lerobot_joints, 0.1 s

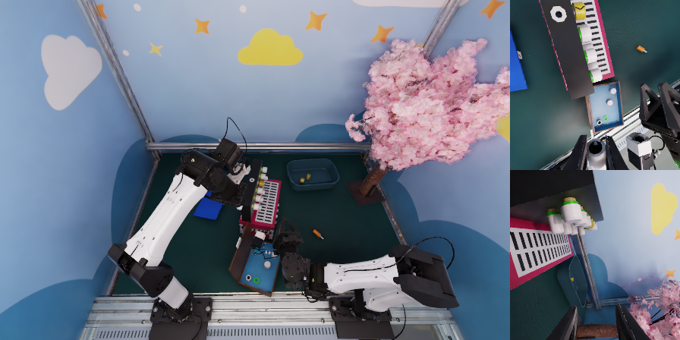R joints 79 81 32 41 74 -69, 217 -39 216, 100 7 -5, 6 -22 97, 37. L joints -32 91 110 -89 12 -12, 250 101 303, 19 -36 -91, -42 -87 25, 18. Camera -131 65 903, 65 -1 -76, -1 -100 1
{"right_j1.pos": 79.5, "right_j2.pos": 80.9, "right_j3.pos": 31.6, "right_j4.pos": 41.2, "right_j5.pos": 74.3, "right_j6.pos": -69.1, "right_grip.pos": 40, "left_j1.pos": -32.2, "left_j2.pos": 90.8, "left_j3.pos": 110.4, "left_j4.pos": -88.6, "left_j5.pos": 11.8, "left_j6.pos": -11.6, "left_grip.pos": 19}

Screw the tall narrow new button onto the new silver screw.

{"right_j1.pos": 79.0, "right_j2.pos": 81.2, "right_j3.pos": 32.5, "right_j4.pos": 42.3, "right_j5.pos": 74.2, "right_j6.pos": -70.2, "right_grip.pos": 40, "left_j1.pos": -34.6, "left_j2.pos": 97.2, "left_j3.pos": 115.1, "left_j4.pos": -85.9, "left_j5.pos": 12.0, "left_j6.pos": -23.9, "left_grip.pos": 0}
